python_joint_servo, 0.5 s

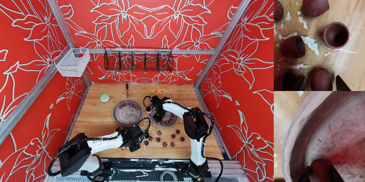R joints 30 119 88 -59 1 -26, 336 -114 24, -1 -1 -100, 82 -57 0, 29. L joints -55 83 40 -28 4 13, 146 58 23, 12 -32 -94, -94 -35 0, 48. Camera -92 60 861, 66 0 -75, 1 -100 1
right.servo_j([0.519, 2.081, 1.538, -1.025, 0.013, -0.449])
right.gripper.move(0.029)
left.servo_j([-0.965, 1.449, 0.694, -0.486, 0.074, 0.221])
left.gripper.move(0.048)

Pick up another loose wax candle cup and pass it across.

right.servo_j([0.519, 2.073, 1.535, -1.026, 0.014, -0.449])
right.gripper.move(0.044)
left.servo_j([-0.968, 1.437, 0.693, -0.493, 0.075, 0.226])
left.gripper.move(0.023)
